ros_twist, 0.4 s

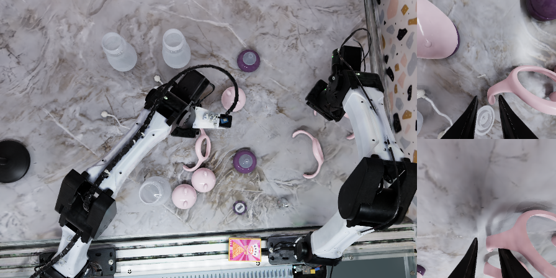R 386 -374 25, 1 -1 -100, -65 -76 0, 33. L 362 -26 38, -1 -23 -97, -98 18 -3, 32. Camera 221 -45 943, 10 -2 -99, -6 -100 1

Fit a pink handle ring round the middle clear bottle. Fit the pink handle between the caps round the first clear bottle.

right_twist: {linear: {x: -0.001, y: 0.000, z: -0.001}, angular: {x: 0.00, y: 0.00, z: 0.02}}
right_gripper: {position: 0.000}
left_twist: {linear: {x: 0.001, y: 0.000, z: 0.000}, angular: {x: 0.01, y: 0.00, z: 0.00}}
left_gripper: {position: 0.001}
